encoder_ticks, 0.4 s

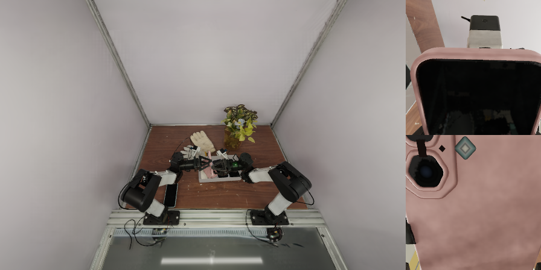R joints 31 96 31 65 -67 76, 215 10 186, -15 99 -1, 23 3 -97, 94. L joints -24 88 27 58 60 -74, 253 34 192, 11 -99 -3, -23 -6 97, 75. Camera -132 59 893, 65 1 -76, 0 -100 -1
2397,3141,2397,2789,1282,2917,94,1771,3045,2356,2706,2730,1203,75

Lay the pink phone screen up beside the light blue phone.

2358,3102,2397,2686,1246,2856,94,1811,2982,2343,2608,2771,1253,56
